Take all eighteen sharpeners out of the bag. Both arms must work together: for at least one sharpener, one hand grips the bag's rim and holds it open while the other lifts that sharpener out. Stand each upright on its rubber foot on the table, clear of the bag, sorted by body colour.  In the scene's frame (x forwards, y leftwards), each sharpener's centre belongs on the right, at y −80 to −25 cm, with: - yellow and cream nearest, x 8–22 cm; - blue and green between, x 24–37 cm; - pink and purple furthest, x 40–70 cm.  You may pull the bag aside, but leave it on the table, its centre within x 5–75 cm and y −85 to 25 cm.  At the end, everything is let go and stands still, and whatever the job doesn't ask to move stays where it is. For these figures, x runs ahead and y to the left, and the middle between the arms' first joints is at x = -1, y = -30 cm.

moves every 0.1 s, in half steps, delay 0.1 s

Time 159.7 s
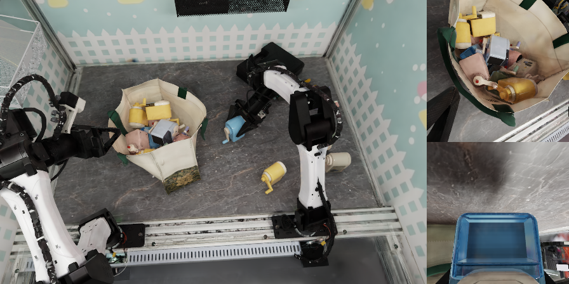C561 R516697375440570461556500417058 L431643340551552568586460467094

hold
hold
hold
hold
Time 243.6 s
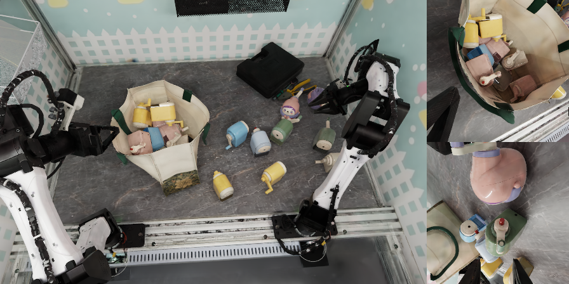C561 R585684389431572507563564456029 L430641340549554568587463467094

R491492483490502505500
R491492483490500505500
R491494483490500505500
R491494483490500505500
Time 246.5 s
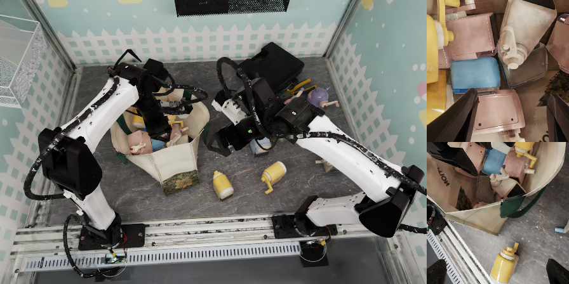C561 R504658341439577517562533571094 L461680362515599499533493406059

R461436544530502532500
R464442540527502528500
R466450538523500523500
R470454532521500521500
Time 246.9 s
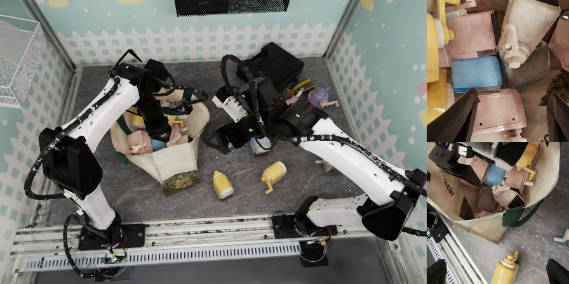C561 R503655343435572522561533573094 L461680362514599499533494406059

R474460529517500517500
R477466523515500515500
R483474517511500511500
R485480513508500508500
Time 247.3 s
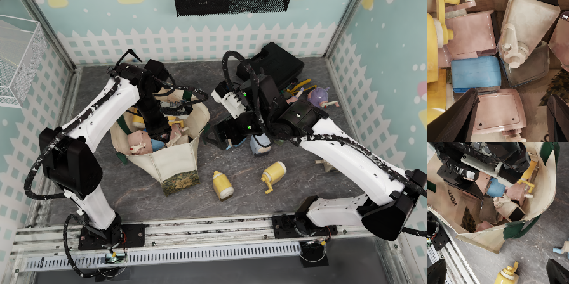C561 R501652346431568526559532574094 L461680362514599499533494406059

R492488508506500506500
R496492504
hold
hold
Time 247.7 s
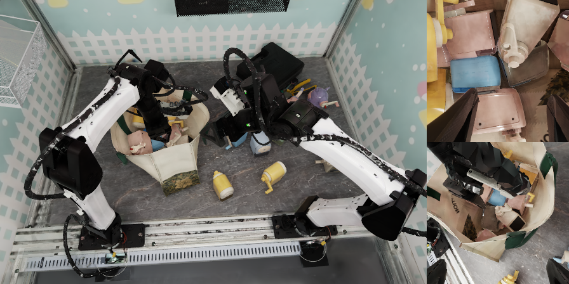C561 R499650347429564528558531575094 L460680361514599498533494406059

R502504498
R502504498
R500504498
R500504498
R500504498
R502504498
R502504498
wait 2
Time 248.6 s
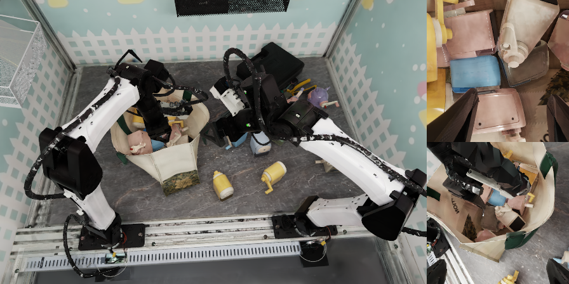C561 R499650347429564528558531575094 L460680361514599498533494406059

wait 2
L508528498498498500500
L514554495
L518570497
L522568509
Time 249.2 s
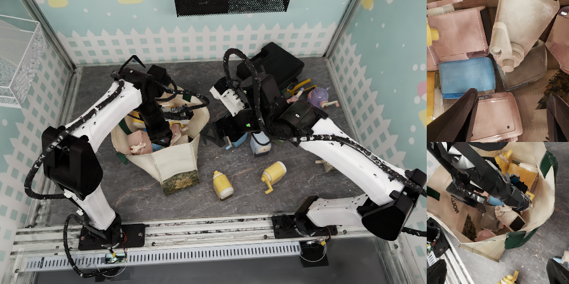C561 R499650347429564528558531575094 L461686359512599494533491406059

L521554519508496494500
L521546523508496494500
L519538521508496494500
L519534519506498494500
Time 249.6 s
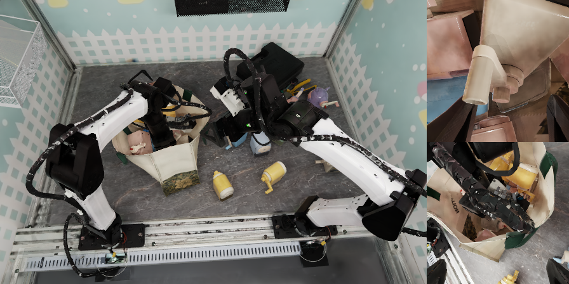C561 R499650347429564528558531575094 L462695358512599494533490406059

L515520517506498494500
L513510517506498496500
L509502515504498496460
L507502510504498496460
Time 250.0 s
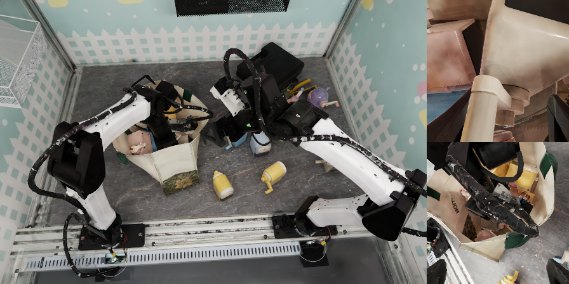C561 R500650347429564528558531575094 L463698359512599496533492406051

L508500504500498496460
L508500504500498496460
L508500504500498496460
L508500504
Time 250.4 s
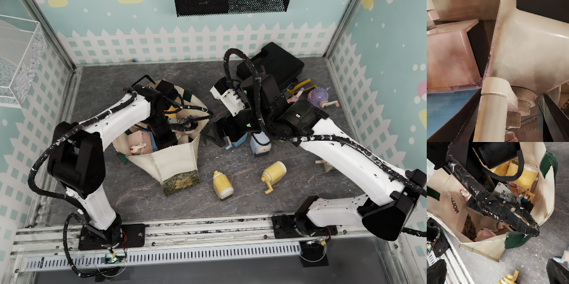C561 R500650347429564528558531575094 L463698360512599496534492406043

L506500502
L506500502
L506500502
L506500502
L506500502
L506500502
L506500502
L506500502
L504500500
L504500502
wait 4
R500500468508492494500 L500476500
R502500434519484491500 L500450500
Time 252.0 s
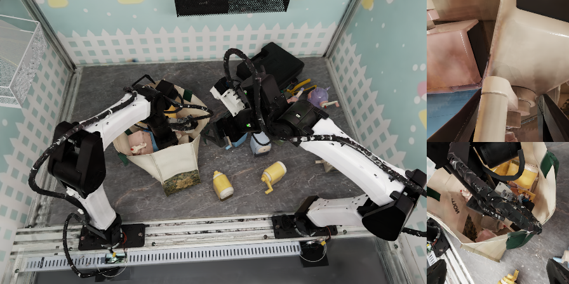C561 R500650347429564528558531575094 L464698360513599496535491407043

R510502400533474488500 L502418494498494494490
R518500387545468484500 L507390488499488490490
R536506396555470483500 L512382473495476482466
R545512406563472483500 L514378459491466473466
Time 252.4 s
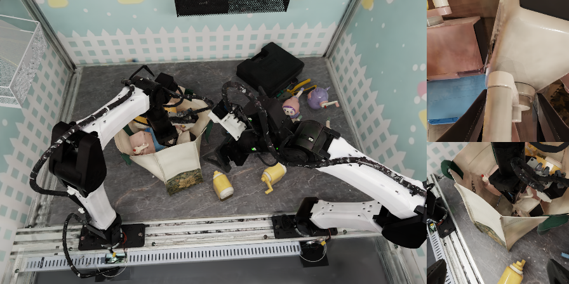C561 R501650329426563524545519587094 L465691360516599494539488409035

R556520433569480484495 L513372447488454467466
R559518455575484484495 L507364442484446463490
R554512493581498486495 L494358456484440461490
R549506517583508489500 L482358469486438461490
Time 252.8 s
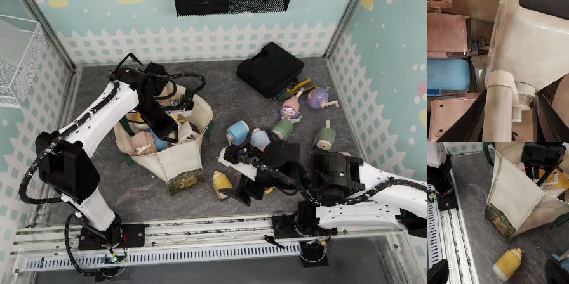C561 R509654312424558529527488596089 L469676355533594493557474422035

R539490550583526493500 L450360493492434465490
R530470572580538496500 L423366510498430472490
R521452589576552500494 L402372525503430478490
R519440595570560502494 L392378532509430482490
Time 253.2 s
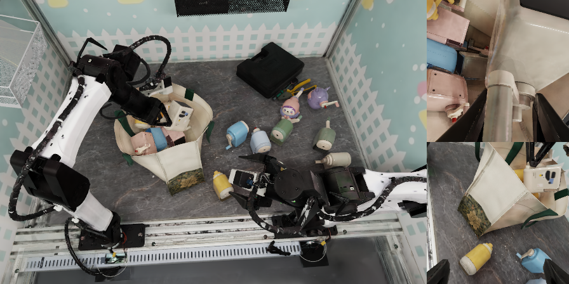C561 R515656315428547551528453583086 L463657358554584504573456448035

R521432591566564502494 L416392533505434480490
R523432587564564500500 L442404535501436476490
R534436568562558497500 L503422526488446467490
R547436553558552495500 L548434529480454457490
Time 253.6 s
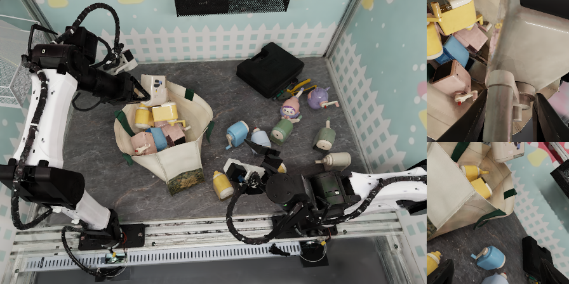C561 R517651327445528579544429555080 L451643366560576525580444478035

R547442553552536495500 L593450519471466452490
R543452558546524493500 L624462511463476450490
R531458546532516498500 L637474492457486454490
R511460521520506501500 L639482480450492457490
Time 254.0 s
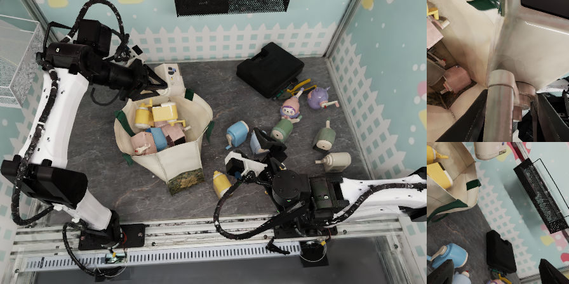C561 R524648337461509592546416528080 L468638368574564520565424502035

R494464500512498503500 L634484463448496465490
R492480498506498500500 L631484451450500469490
R494488498 L620486437451504475490
R494492498 L610488430451508479490
